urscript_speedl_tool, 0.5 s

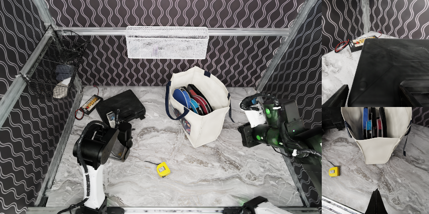R 284 556 343, -22 76 61, 94 0 34, 0. L -250 826 551, -54 23 81, 83 0 55, 75. Camera 888, 1 78 62, 100 -1 0

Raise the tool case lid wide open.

speedl(in_tool([0.000, 0.000, 0.000, 0.00, 0.00, 0.00]), a=5) # right
rq_move(253) # right
speedl(in_tool([-0.006, -0.009, -0.009, 0.03, -0.21, 0.08]), a=5) # left
rq_move(92) # left
